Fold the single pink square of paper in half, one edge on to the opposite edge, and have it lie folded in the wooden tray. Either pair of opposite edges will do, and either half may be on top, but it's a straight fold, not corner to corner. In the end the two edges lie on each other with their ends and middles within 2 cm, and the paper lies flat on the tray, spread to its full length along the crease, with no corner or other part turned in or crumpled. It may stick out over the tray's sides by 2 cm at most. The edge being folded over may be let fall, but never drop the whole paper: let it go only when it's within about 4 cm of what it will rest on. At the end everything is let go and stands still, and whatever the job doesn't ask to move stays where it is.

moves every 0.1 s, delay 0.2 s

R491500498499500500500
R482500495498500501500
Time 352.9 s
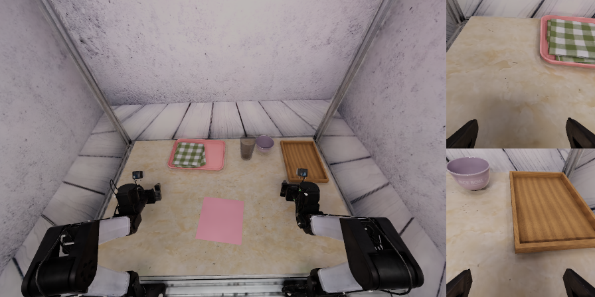C549 R581684358514544589599496487087 L413686358492550586599498510086

R464500490496501501492
R451497486495502502492
R439495483494504502489
R437494482493506502493
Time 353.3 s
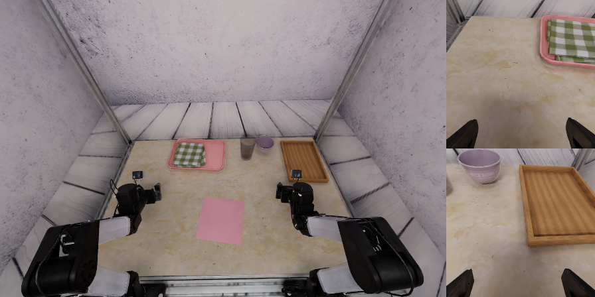C549 R573686356510548587600496491081 L413686358492550586599498510086

R436494481492508502489
R438496479491510502492
R440501477489511501489
R441506476488511500493
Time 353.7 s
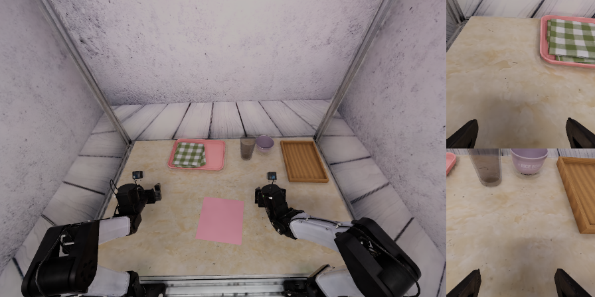C549 R549684351504553585600498497069 L413686358492550586599498510086

R442507474488511499490
R442506474489511498493
R442505474489510498489
R442505475489509498493
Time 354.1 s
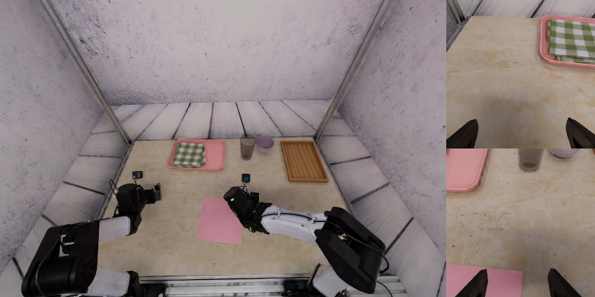C549 R519684344502563578600502496055 L413686358492550586599498510086

R445508476490508497491
R447511476491507496494
R456522478493506495500
R464530479495505495500
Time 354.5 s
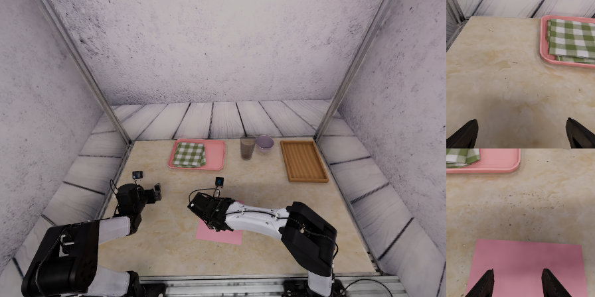C549 R493685337502571571600505492042 L413686358492550586599498510086

R478531484497505495500
R486526489498504495500
R495513495500503497500
R500503499501503497500
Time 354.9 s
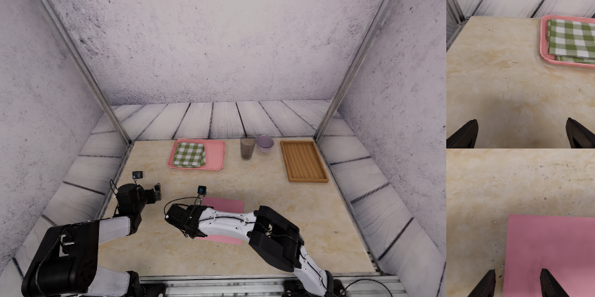C549 R478694331505574567599502490041 L413686358492550586599498510086

R503499500501502498500
R503498500501501497500
R504500500501501497500
R504500500501501497500
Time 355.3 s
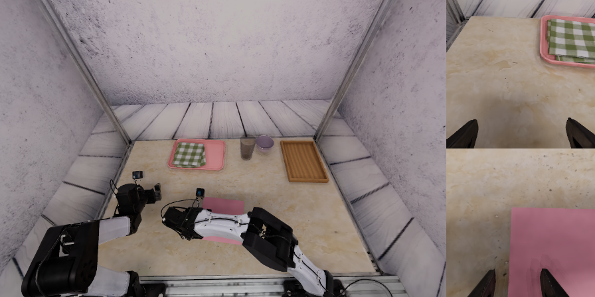C549 R477696330506575566599502488041 L413686358492550586599498510086

R503499500501501497500
R502499500502501498500
hold
hold
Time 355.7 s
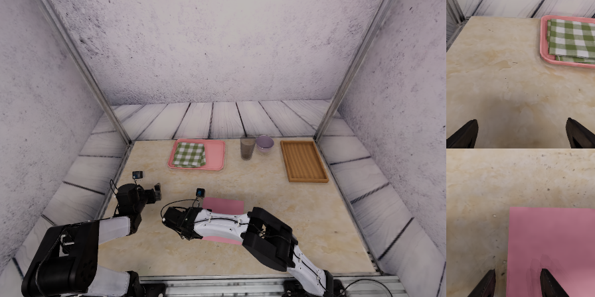C549 R477696330507575566599501488041 L413686358492550586599498510086

hold
hold
hold
hold
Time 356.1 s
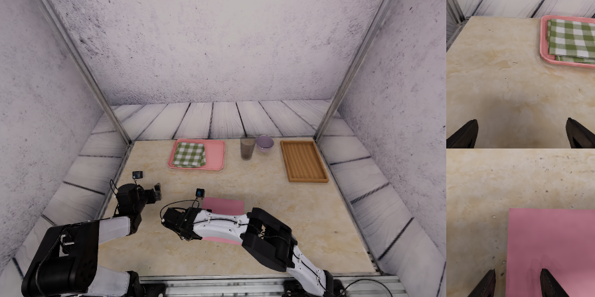C549 R478696330508574567599500487041 L413686358492550586599498510086

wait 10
R499504499
R497506499
R497506499
R496506498
R494504498500501501500
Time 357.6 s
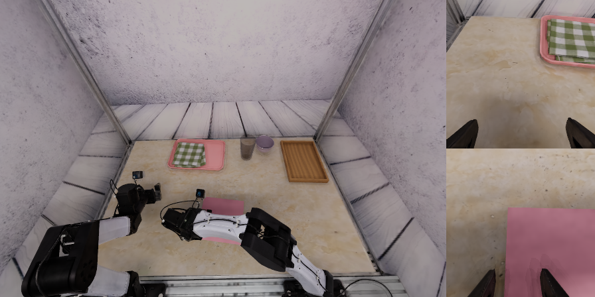C549 R478696330509574567599500487041 L413686358492550586599498510086

R494503499
R493503499
R492500500
R492497501
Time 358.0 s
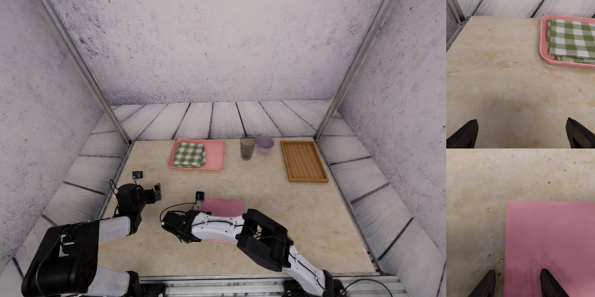C549 R478700329510574566599498487041 L413686358492550586599498510086

R492498500
R492500500501501502500
R492499500
R493500501
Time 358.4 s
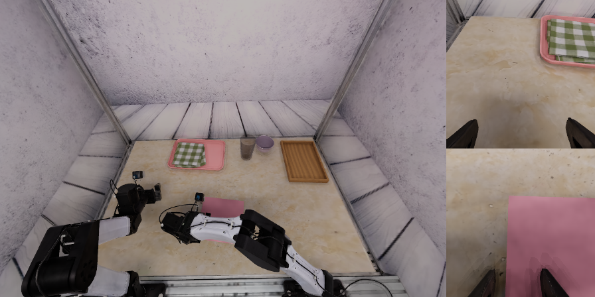C549 R477702329511574566599498486041 L413686358492550586599498510086

R494500501
R495500501
R495503501
R495506501
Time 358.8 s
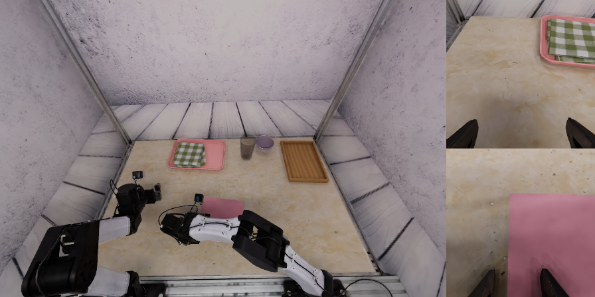C549 R476703329511574567599498486041 L413686358492550586599498510086

R495506501
R495509500
R496512500
R500500500500500500500
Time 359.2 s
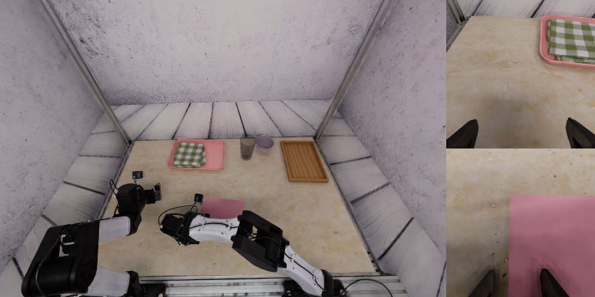C549 R476703329511573568599499485041 L413686358492550586599498510086

R500500500
hold
hold
R500500500500500500460
R500500500500500500460
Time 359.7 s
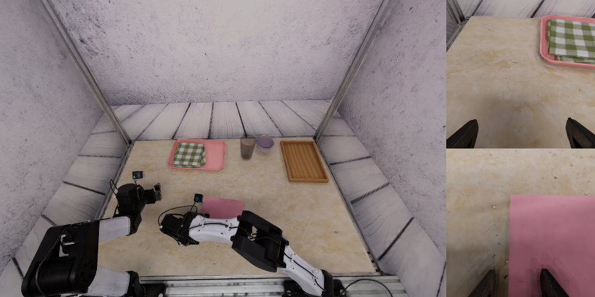C549 R476703329511572569599499485041 L413686358492550586599498510086

R499502499499500501482
R500502498498500500492
R500502498498500500492
R500502498498500500492
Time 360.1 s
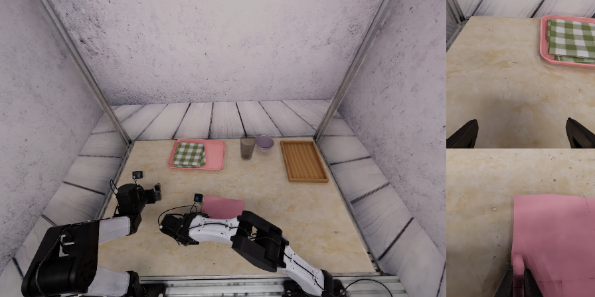C549 R476702330511571569599499485008 L413686358492550586599498510086

R500502498
R499502499
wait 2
R503494502
R506486504
R514469509499499500492
R520452513
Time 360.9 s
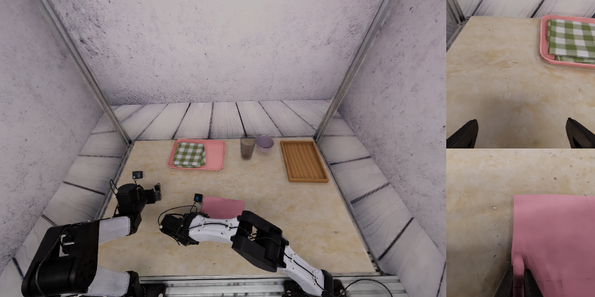C549 R476703329511572569599500485008 L413686358492550586599498510086

R530430520500497500492
R532413526502497501492
R534407527503496502492
R535410526503496500492
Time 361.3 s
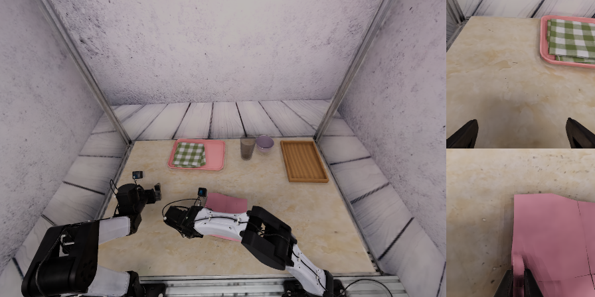C549 R481694333511575565599498485008 L413686358492550586599498510086

R538416528503495499492
R541419530503495499492
R549425533503495499492
R554429536503495500492
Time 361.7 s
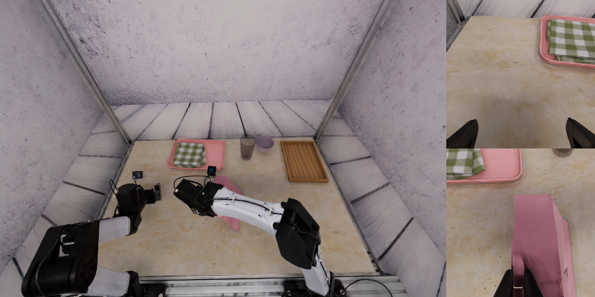C549 R492671342509575565599500487008 L413686358492550586599498510086

R558438539503495500492
R560446541504494500492
R561457542504493500492
R561464543505493501492
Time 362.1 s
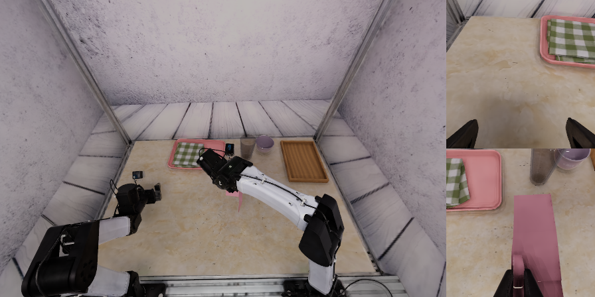C549 R509656354509577564599499487008 L413686358492550586599498510086

R559471545506492502492
R558477546507492502492
R557480547507492501492
R556480548508492501492
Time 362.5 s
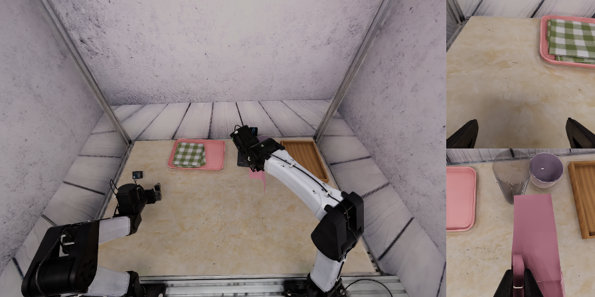C549 R532651369509579561599499487008 L413686358492550586599498510086

R555481551508492501492
R554482555509492501492
R554484556508492500492
R555484555508492499492
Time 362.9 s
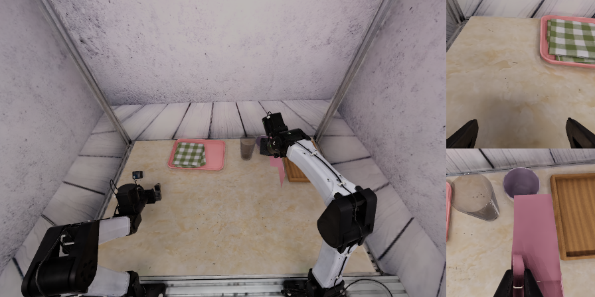C549 R551651380507580560599500488008 L413686358492550586599498510086

R551483550508492499492
R546485542507492498492
R533487530505493498492
R523487522504494498492
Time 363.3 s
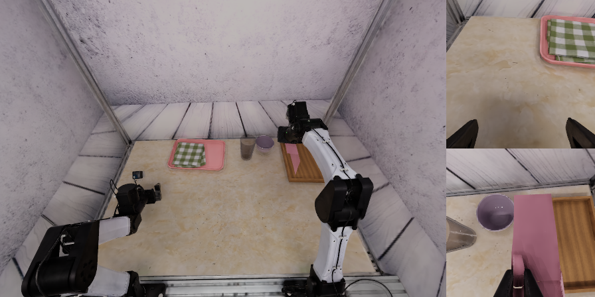C549 R573651399504578563600503491008 L413686358492550586599498510086

R511487512504495498492
R504487506504496498492
R501487503504497498492
R501486504505498498492
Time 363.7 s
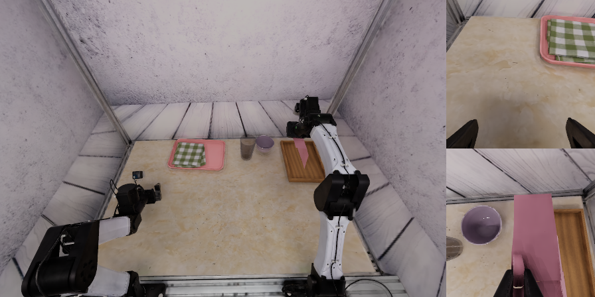C549 R581651405502578563600503494008 L413686358492550586599498510086

R502485505505498498492
R502485506506499498492
R502485506506499498492
R501488505505500499492
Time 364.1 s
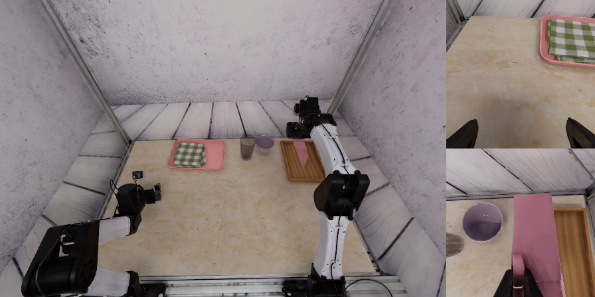C549 R581652405501579562600503495008 L413686358492550586599498510086

R502489504504500499492
R501490502503500499492
R501491501
R501494500
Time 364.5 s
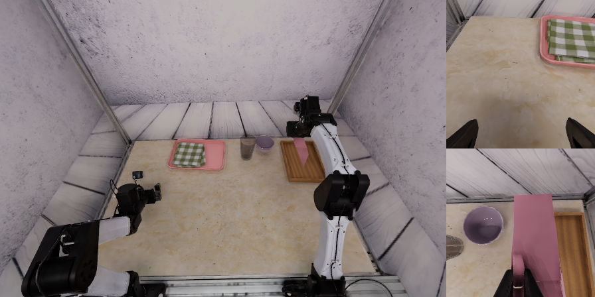C549 R581650406501577564600502497008 L413686358492550586599498510086

R501495500
R501496499
R500496499
R500498499
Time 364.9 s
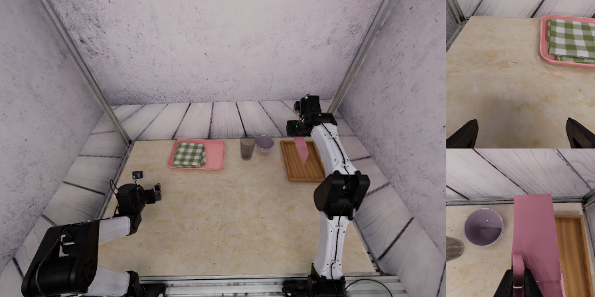C549 R581649406501576565600502497008 L413686358492550586599498510086

R500498499
R500498499
R500498499
R500498499
R500498499
R500498499
R500498499
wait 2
R500508498
R500517498
R501533499
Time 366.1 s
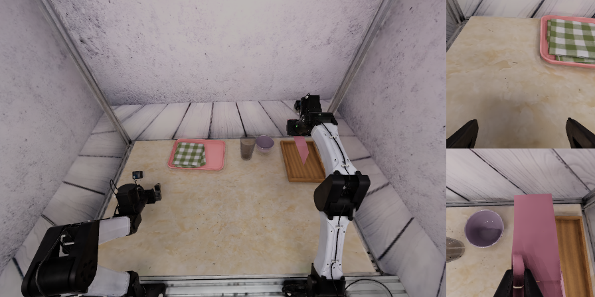C549 R581648407501575566600502497008 L413686358492550586599498510086

R502545503
R514547505
R525542507
R539534507505500500492
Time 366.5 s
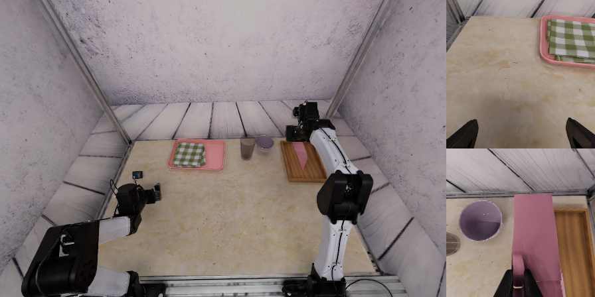C549 R581658404501578563600502497008 L413686358492550586599498510086

R544531507505500500492
R542532505505499500492
R537534505504497500492
R523544505502496501492
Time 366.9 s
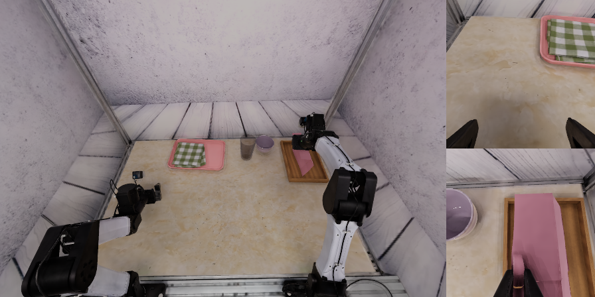C549 R594669404503577563600501494008 L413686358492550586599498510086

R513553504501496501492
R496563504499497501492
R485571503498497502492
R476567504497497502492
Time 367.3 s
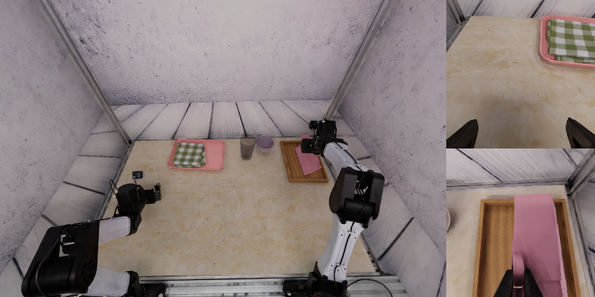C549 R604675404504574567600501494008 L413686358492550586599498510086

R473559504498498502492
R475549504
R480544502
R489538500
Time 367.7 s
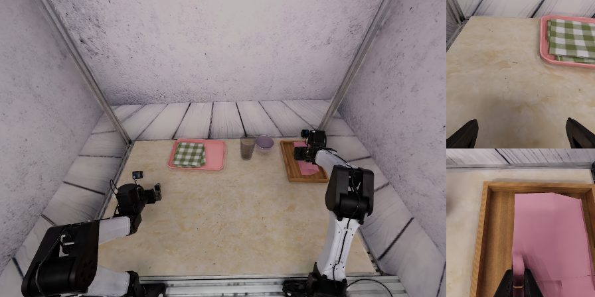C549 R598688404501574567600501497008 L413686358492550586599498510086

R495535498497502501492
R499532496496502501492
R499532495495502501492
R499533494494502501492
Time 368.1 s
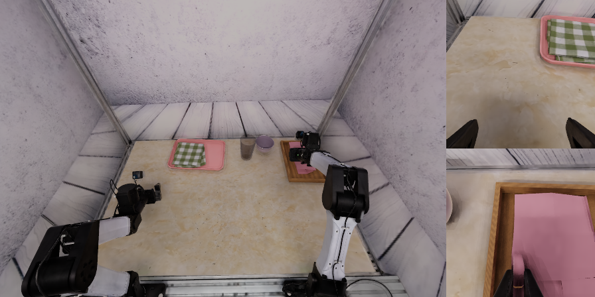C549 R594691406500572569600502498008 L413686358492550586599498510086

R499533494494502501492
R498530493495501501492
R498520495496500500492
R498506499
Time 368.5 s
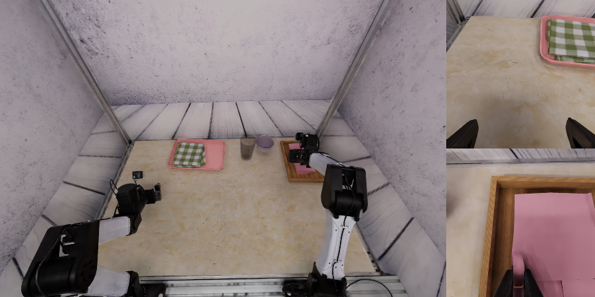C549 R594696405500574567600502497008 L413686358492550586599498510086

R499496503
R499496502
R500496502
R500496502
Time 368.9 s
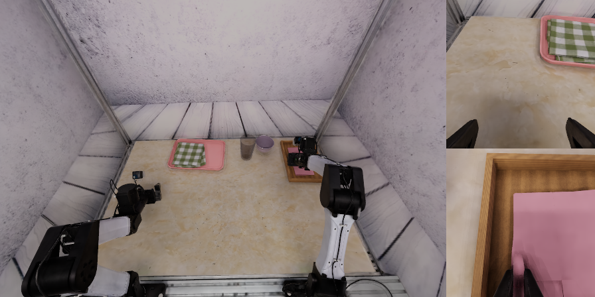C549 R594700404501576565600502496008 L413686358492550586599498510086

R500496502
R500497502
R500497502
R500498501
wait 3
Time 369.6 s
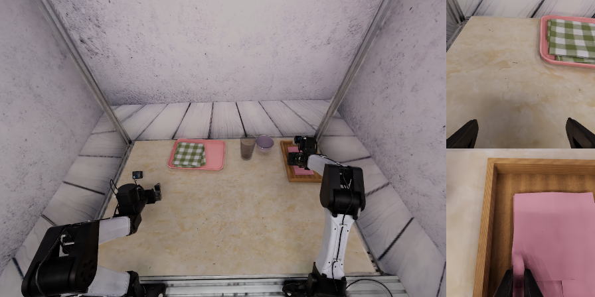C549 R594699405501575566600502497008 L413686358492550586599498510086

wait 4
R500500499500500500516
R500500499500500500516
R500500499500500500513
hold
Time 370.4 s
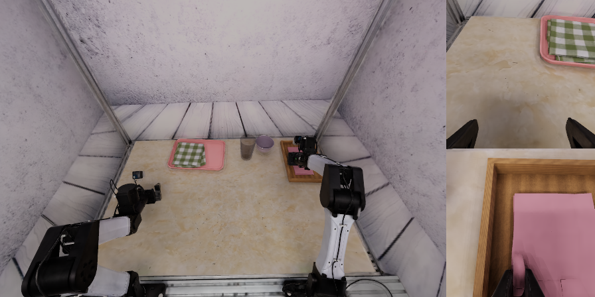C549 R594699405501575566600502497016 L413686358492550586599498510086

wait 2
R500491498
R500483497
R500465486500500500513
R499447477501500500513
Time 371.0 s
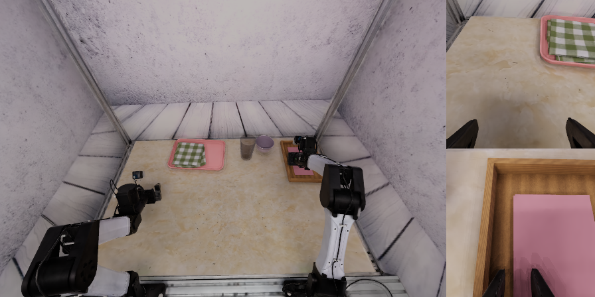C549 R594699404501576565600502497022 L413686358492550586599498510086

R499432468503500500517
R500432463502500500510
R501451466500501500510
R501472470497501500505
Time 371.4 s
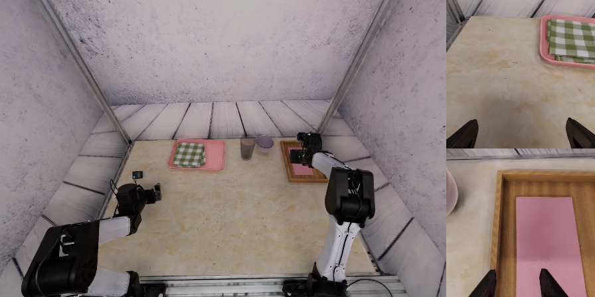C549 R593685399501575566600502497042 L413686358492550586599498510086

R500492478496500501500
R501501484496500501500
R502501489
R502498492
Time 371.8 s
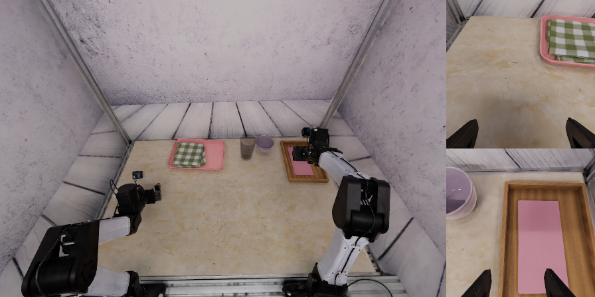C549 R592674393501574567600502497049 L413686358492550586599498510086

R503496493
R503495494
R502495495
R501494498
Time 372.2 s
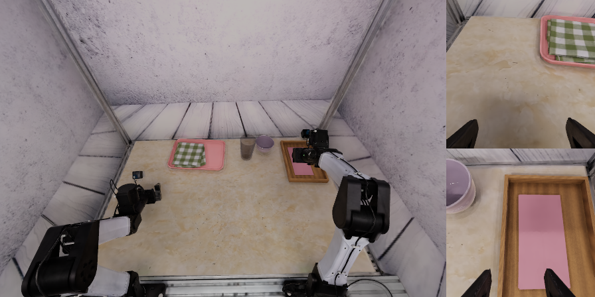C549 R592676391501576565600502497049 L413686358492550586599498510086

R500497499
hold
hold
hold
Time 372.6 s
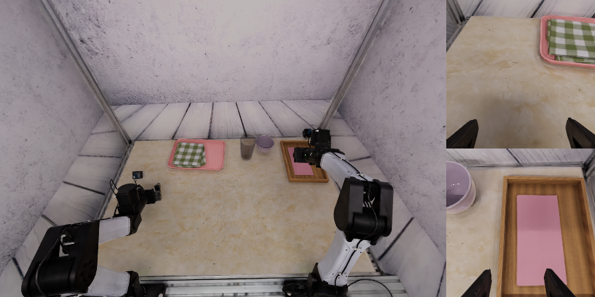C549 R593674390501575566600502497049 L413686358492550586599498510086

hold
hold
hold
hold
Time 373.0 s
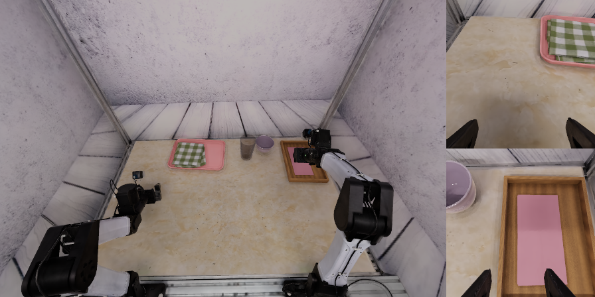C549 R593674390500575566600502497049 L413686358492550586599498510086

hold
hold
hold
hold
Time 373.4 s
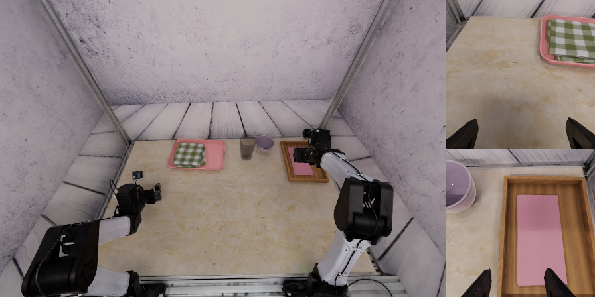C549 R593674390500575566600502497049 L413686358492550586599498510086

hold
hold
hold
hold
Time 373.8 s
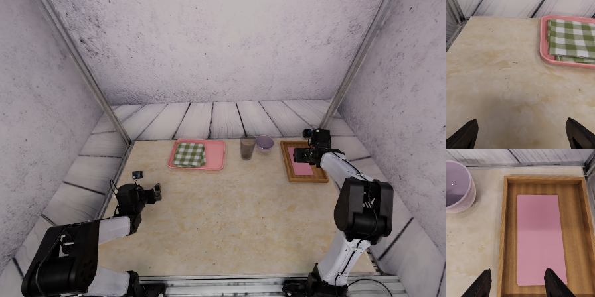C549 R593674390500575566600502497049 L413686358492550586599498510086

done
